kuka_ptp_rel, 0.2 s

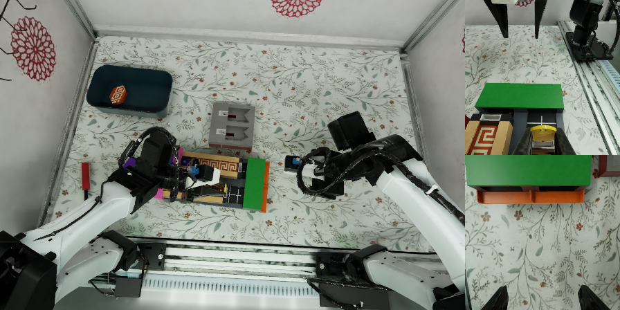R joints 22 78 59 -64 -18 -62, 210 -163 132, 3 33 -94, 100 -7 0, 67. L joints -25 72 27 -3 59 42, 173 63 135, -6 -92 -38, -100 6 1, 21. Camera 25 37 800, 34 0 -94, 5 -100 2

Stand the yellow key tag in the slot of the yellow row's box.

R: GRIP(66.0)
L: PTP_REL {A1 0.31, A2 1.28, A3 -0.66, A4 1.10, A5 0.06, A6 1.84}
L: GRIP(6.3)
